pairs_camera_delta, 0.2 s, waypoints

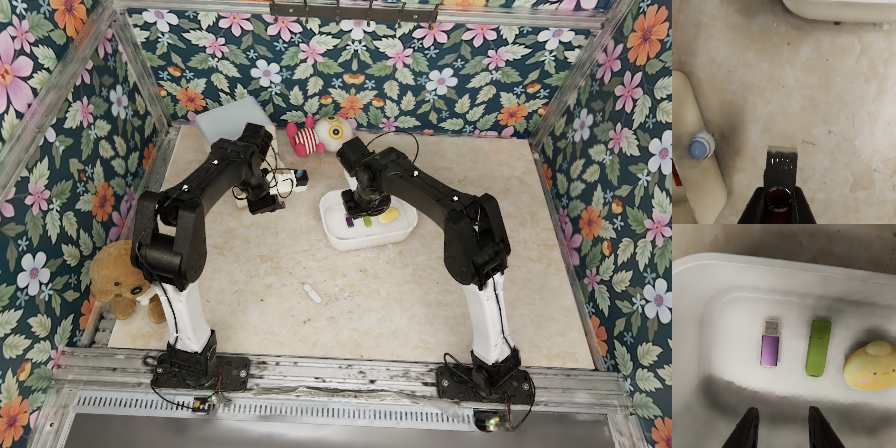R 60 -32 1038, -11 32 94, 94 -27 20, 30. L -162 -47 1021, 17 37 91, 27 87 -40, 17. Camera 944, 2 -54 -84

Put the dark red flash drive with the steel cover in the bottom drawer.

R: position x=-14 y=+27 z=-43 rotation rx=-0.6 ry=-2.2 rz=-4.4 grip=+1 | L: position x=-19 y=-41 z=+3 rotation rx=+0.9 ry=-2.1 rz=+0.7 grip=-15
